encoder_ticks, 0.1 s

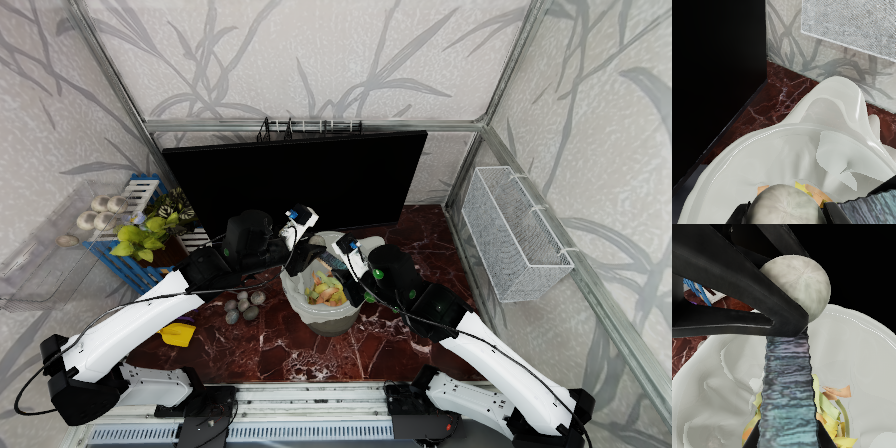R joints 47 55 66 -40 0 0, 213 -78 335, 60 64 -48, 73 -69 0, 23. L joints -48 78 82 -30 7 1, 265 -22 368, 52 -75 -41, -82 -57 2, 39. Camera -122 -65 894, 65 -1 -76, -1 -100 0
2583,2678,2801,1595,2044,2050,23,1500,2930,2984,1710,2125,2064,39

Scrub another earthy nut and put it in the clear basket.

2584,2674,2799,1595,2043,2051,0,1412,2946,2992,1684,2052,2004,0
